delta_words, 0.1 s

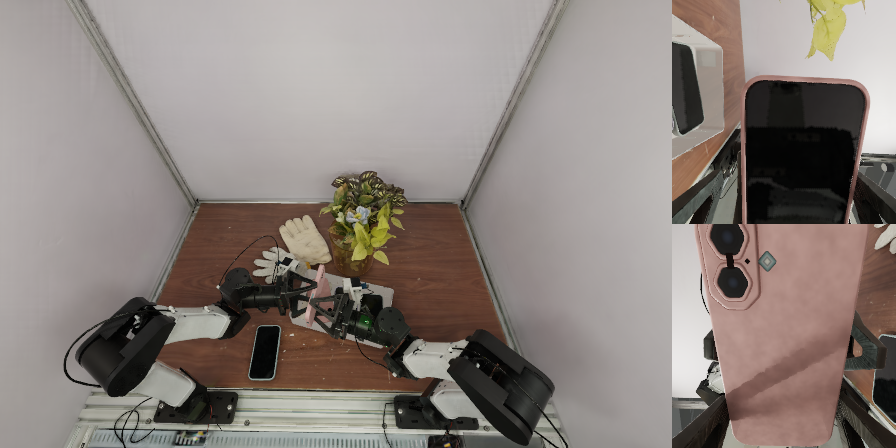R -65 678 300, -95 -5 32, -5 100 2, 74. L -75 683 343, 100 1 3, 1 -100 3, 94. Camera 880, -2 76 65, 100 2 0

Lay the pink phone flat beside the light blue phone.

R down 5 tipnear 1 tipright 1 close 41 L up 2 tipaway 0 open 1
